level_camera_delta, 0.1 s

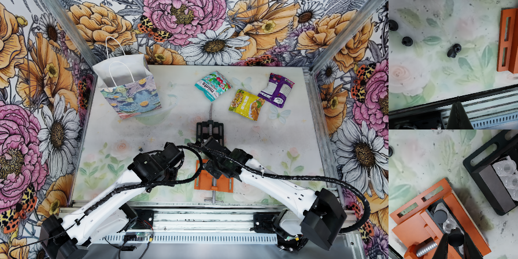R 85 823 161, -18 97 18, 62 -3 78, 18. L -96 787 103, 9 100 5, 97 -7 -21, 0. Camera 912, 1 94 35, 100 -1 0

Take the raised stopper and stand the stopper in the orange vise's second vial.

R502508492494498498496 L497501501511505504500
